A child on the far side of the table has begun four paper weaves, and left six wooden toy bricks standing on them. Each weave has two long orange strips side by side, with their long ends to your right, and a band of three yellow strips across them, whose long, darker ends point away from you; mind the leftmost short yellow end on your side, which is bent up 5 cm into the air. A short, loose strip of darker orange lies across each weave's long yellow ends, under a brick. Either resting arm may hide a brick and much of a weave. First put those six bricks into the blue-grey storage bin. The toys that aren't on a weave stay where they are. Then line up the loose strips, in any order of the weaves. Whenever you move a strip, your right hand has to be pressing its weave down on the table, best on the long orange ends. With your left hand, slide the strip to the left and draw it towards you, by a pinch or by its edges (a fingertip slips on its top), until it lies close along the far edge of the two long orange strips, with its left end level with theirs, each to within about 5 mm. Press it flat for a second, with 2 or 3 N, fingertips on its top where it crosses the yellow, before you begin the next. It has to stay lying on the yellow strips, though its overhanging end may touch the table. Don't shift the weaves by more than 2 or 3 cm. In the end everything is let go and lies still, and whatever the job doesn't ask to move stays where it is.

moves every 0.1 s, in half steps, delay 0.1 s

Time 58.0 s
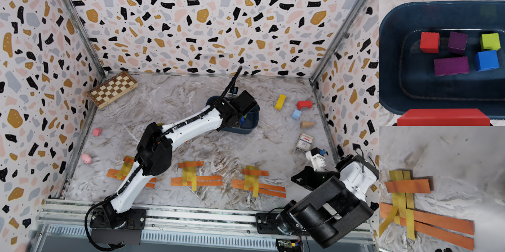C558 R591706315454582534583553483000 L532692380510579560598503479059

R483490478506492513500 L514492508496506495490
R483490478505492512500 L516492509498504496490
R483490478505492512500 L517492510498504496490
R482490483504494509500 L515494506498504496490
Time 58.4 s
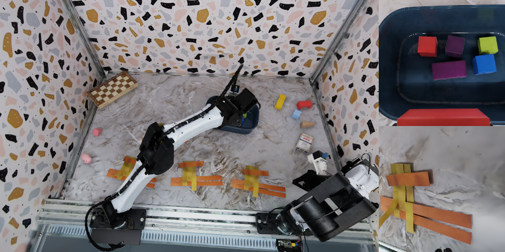C558 R591706313452580535582556485000 L534691382511579560598503479059

R480490486502494508500 L509496501496504495490
R480490491502494508500 L505496499496504495490
R480490491499496509500 L507494500496504495490
R480490491499498509500 L507494500496502495490
